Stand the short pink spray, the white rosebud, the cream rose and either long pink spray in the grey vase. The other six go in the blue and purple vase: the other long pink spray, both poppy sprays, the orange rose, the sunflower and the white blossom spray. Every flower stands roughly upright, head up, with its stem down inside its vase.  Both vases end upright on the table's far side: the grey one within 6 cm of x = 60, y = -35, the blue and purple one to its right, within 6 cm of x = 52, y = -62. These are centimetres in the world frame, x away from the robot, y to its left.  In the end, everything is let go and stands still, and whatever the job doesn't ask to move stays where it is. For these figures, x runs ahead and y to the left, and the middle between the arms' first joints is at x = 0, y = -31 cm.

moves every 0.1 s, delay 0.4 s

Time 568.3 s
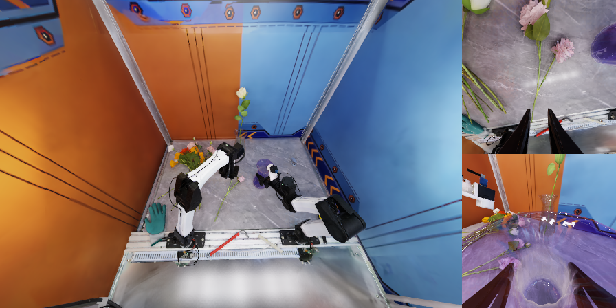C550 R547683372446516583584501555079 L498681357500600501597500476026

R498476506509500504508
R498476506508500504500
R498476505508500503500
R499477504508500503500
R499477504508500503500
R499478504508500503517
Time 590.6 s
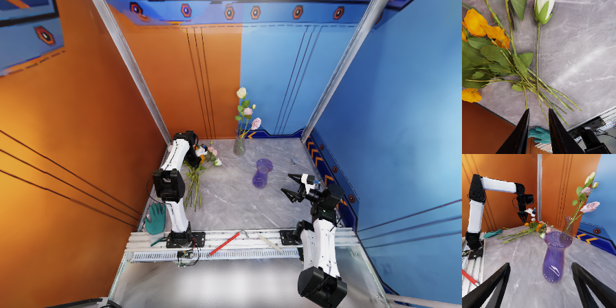C550 R567655338417504555555499583093 L445681379503600503575500433029

L499499498
hold
hold
hold
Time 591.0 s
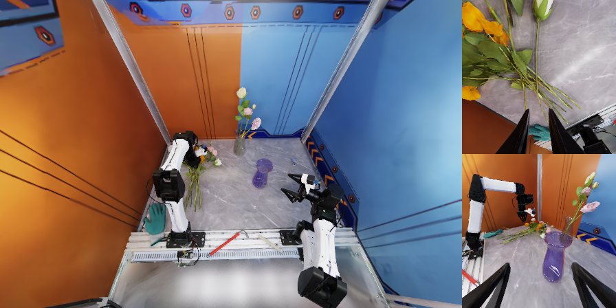C550 R567655338417504555555499583093 L445681378502600501575499434029

hold
L504513508503501497495
L508526514506501495495
L511533516507501494500
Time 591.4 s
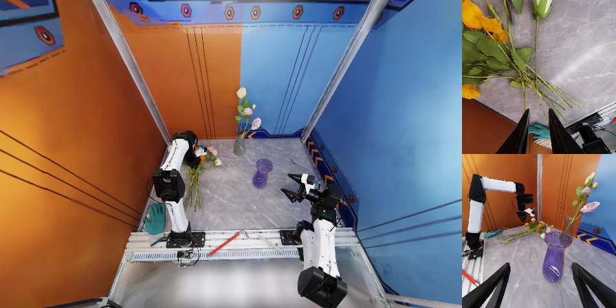C550 R567655338417504555555499583093 L444681377502600500575499434029

L514537520508502492500
L516534525511502491500
L516532525512502491500
L515537522509502492500
L515538519508502494500
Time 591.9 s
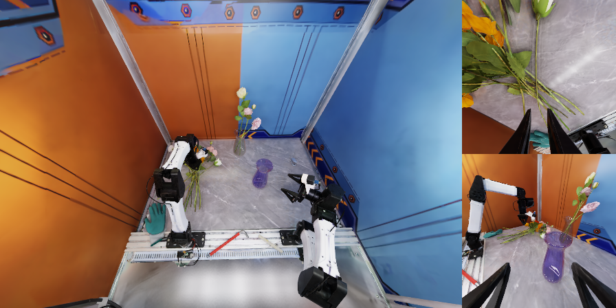C550 R567655338417504555555499583093 L445689379504600501575498434024

L514537517506502495500
L512528512505502496500
L511522510504501496500
L511519508503501497500
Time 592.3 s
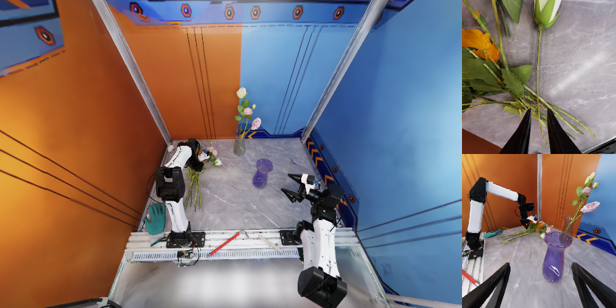C550 R567655338417504555555499583093 L448699384510599508575498433024

L511521506502501497500
L510522503
L511520500
L511516500
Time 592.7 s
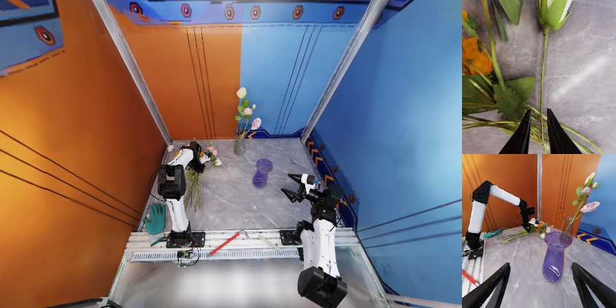C550 R567655338417504555555499583093 L448707387511599511574499433024

L511514500
L510515499
L509516499
L509514498
